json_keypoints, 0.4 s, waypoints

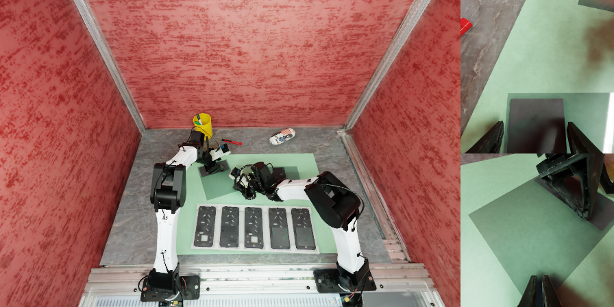R 384 56 19, 35 71 -61, 90 -43 1, 4. L 509 125 23, 20 -62 -76, -96 -28 -2, 66. Camera -86 87 883, 61 -1 -79, -4 -100 -2
{"right": {"points": [342.5, -29.3, 92.2, 372.9, 61.3, 18.6, 395.0, 50.9, 18.9]}, "left": {"points": [485.6, 198.5, 114.7, 468.0, 112.7, 22.2, 550.2, 136.6, 24.0]}}

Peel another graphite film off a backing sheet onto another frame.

{"right": {"points": [340.7, -28.9, 87.6, 370.1, 59.6, 11.1, 391.7, 49.1, 11.0]}, "left": {"points": [483.4, 200.7, 109.3, 469.7, 117.0, 16.4, 542.1, 138.4, 17.1]}}
